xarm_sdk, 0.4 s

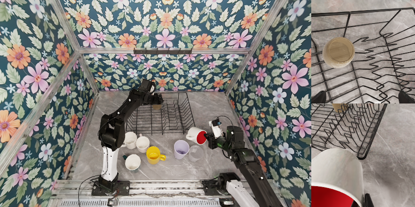R 238 -231 170, 69 40 -61, 38 -91 -16, 6. L 492 55 174, 45 -47 -76, -27 -88 39, 87. Camera -122 65 899, 63 -1 -77, 0 -100 0
right.set_servo_cartesian([238.4, -230.8, 169.7, -165.5, -50.9, 11.5])
right.set_gripper_position(56)
left.set_servo_cartesian([491.8, 55.1, 174.2, 152.9, -31.5, -1.9])
left.set_gripper_position(778)

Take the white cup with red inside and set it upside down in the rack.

right.set_servo_cartesian([280.6, -115.8, 252.6, -138.5, -69.2, 10.0])
right.set_gripper_position(0)
left.set_servo_cartesian([410.6, 54.7, 223.9, 127.2, -3.7, 20.4])
left.set_gripper_position(850)
